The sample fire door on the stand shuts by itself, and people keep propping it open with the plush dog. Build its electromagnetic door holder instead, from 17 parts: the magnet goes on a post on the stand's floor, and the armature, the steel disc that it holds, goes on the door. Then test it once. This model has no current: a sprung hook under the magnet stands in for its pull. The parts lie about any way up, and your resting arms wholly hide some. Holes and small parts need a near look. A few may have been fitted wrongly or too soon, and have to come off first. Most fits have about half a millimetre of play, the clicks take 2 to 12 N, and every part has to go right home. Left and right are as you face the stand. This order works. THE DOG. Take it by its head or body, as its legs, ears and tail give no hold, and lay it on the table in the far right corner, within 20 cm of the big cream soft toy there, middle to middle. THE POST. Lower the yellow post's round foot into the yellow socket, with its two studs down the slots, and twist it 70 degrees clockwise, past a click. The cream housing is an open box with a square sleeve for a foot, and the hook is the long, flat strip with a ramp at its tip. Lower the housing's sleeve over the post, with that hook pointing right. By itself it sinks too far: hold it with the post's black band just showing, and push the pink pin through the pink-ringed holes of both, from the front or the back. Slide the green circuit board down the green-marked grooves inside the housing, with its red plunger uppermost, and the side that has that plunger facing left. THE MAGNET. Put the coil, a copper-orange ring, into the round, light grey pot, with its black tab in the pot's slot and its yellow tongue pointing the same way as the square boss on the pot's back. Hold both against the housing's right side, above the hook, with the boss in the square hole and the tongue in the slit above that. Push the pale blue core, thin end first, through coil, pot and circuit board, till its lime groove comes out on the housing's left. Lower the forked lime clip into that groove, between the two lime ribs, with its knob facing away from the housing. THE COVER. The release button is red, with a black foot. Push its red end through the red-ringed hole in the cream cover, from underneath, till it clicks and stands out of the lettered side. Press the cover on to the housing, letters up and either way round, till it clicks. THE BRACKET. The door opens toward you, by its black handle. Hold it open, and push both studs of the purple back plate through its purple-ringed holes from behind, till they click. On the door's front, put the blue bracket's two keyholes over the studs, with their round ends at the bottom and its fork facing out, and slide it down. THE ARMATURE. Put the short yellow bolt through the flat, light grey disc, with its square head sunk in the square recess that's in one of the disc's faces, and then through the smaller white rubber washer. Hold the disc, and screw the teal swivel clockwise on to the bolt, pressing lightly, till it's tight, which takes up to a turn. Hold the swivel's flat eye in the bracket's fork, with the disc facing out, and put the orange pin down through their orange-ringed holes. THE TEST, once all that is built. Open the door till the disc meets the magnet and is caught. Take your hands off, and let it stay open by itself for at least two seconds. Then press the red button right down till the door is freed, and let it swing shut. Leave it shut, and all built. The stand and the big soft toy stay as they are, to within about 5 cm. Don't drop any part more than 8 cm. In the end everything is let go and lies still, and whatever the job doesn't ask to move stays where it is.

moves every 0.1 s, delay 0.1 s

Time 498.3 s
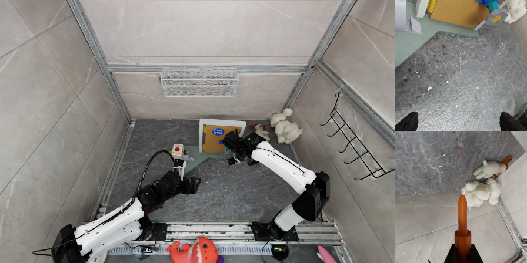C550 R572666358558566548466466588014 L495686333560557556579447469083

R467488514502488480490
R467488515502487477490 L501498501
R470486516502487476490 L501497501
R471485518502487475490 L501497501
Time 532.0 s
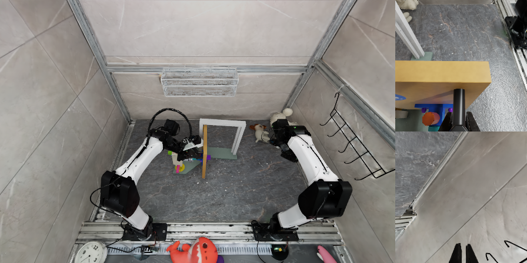C550 R624665353574567506548441564007 L502668354581559495494500400012

L490501502499500504490
L491501502499499503490
L492501502500499503490
L492501502500499503490
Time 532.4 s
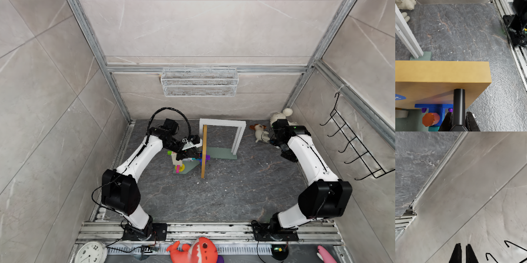C550 R624665353574567506548441564007 L501668355580559494492500400012

L493501502499499503490
L494501501499498503490
L495501501499498503490
L496501501499498502490
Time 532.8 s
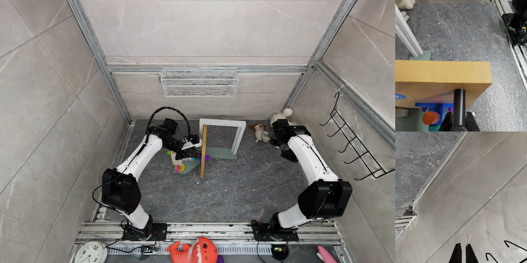C550 R624665353574567506548441565007 L501668355580560493491500400012

L496500501
L499500500500499501490
L501500500500500500490
L501500500500500500520
L500500500500500500520
L500500500500500500517
L507497494499502497500
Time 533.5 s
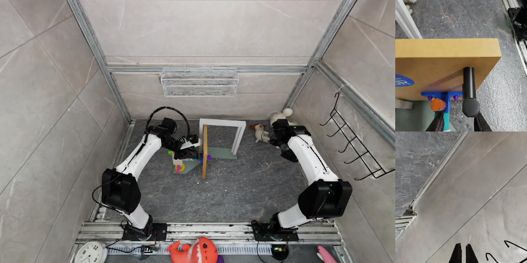C550 R624665353574567506548441565007 L498669357578563497494501400030

L512495491498504495500
L511495492498503495500
L509495493498503495500
L507495494498502495500
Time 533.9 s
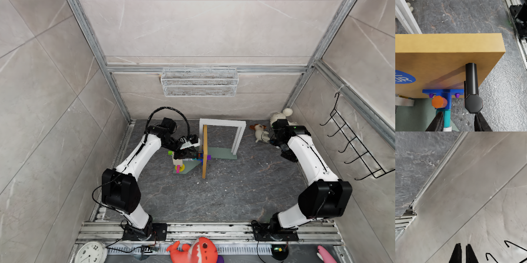C550 R624665353574567506548441565007 L498669357577563497494502400030

L505496496498501496500
L503498497498501497500
L502499498
hold
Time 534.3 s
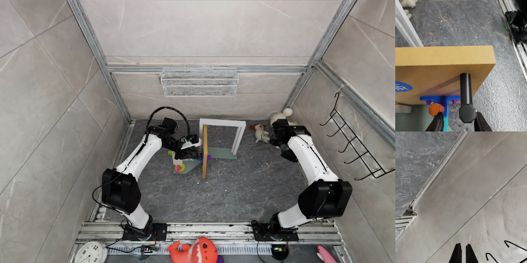C550 R624665353574567506548441565007 L500668356580560495492501400030

hold
L499502500
L499502500
L499502500
L499502500
L499502500
L499502500
L499502500
L500502499
hold
